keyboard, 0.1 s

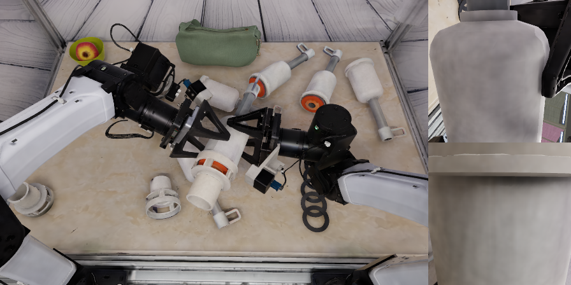R 35 497 280, -98 5 21, -2 -99 16, 70. L -9 472 245, 86 40 -31, 41 -91 -4, 85. Camera 695, -1 88 47, 100 1 0

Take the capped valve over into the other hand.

R> x16 L> d2 f2 s4
